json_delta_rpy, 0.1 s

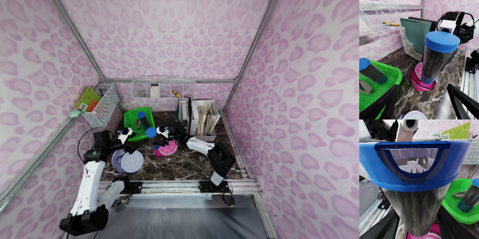R 249 100 246, -10 99 -11, 100 10 -1, 62. L 227 199 285, 53 -76 -38, -81 -59 4, 91. Camera -110 -68 885, 64 0 -77, -1 -100 -1

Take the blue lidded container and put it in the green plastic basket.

{"right": {"grip": 0.23}, "left": {"position": {"x": -2.6, "y": -1.2, "z": 0.7}, "rotation": {"roll": -0.1, "pitch": 0.0, "yaw": -0.5}}}
